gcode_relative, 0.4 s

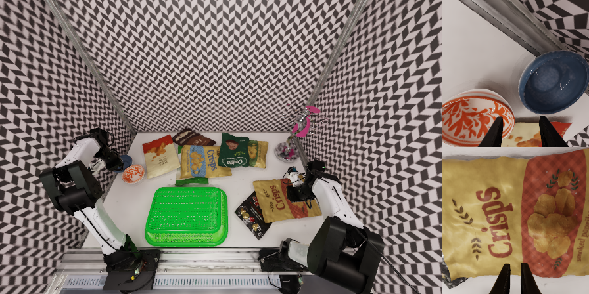R 233 -373 89, 18 10 -98, 10 -99 -8, 9. L 402 493 101, 15 11 -98, 79 58 18, 39. Camera -45 -55 793, 64 1 -77, 0 -100 -1

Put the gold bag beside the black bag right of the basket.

T1 G91 G1 X9.1 Y0.1 Z-25.8 A-0.1 B-0.1 C0.5 S18.7
T2 G91 G1 X0.0 Y0.0 Z0.0 A0.0 B0.0 C0.0 S35.5
